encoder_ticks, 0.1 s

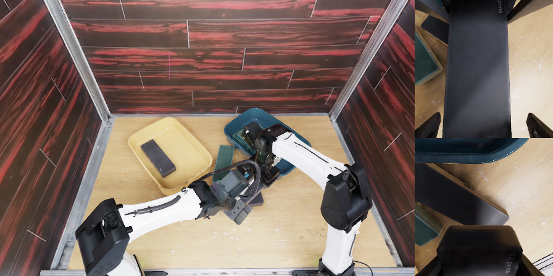R joints 31 111 95 -75 0 79, 312 -117 117, -1 0 -100, -74 -67 0, 68. L joints -59 89 63 -30 -6 -9, 222 -26 130, 37 -42 -83, -74 -67 1, 94. Camera -123 70 896, 63 0 -78, -1 -100 0
2399,3307,3131,1199,2048,2941,68,1377,3065,2769,1704,1983,1943,94

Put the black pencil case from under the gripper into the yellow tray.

2399,3307,3131,1199,2048,2941,56,1384,3083,2766,1711,1983,1947,94
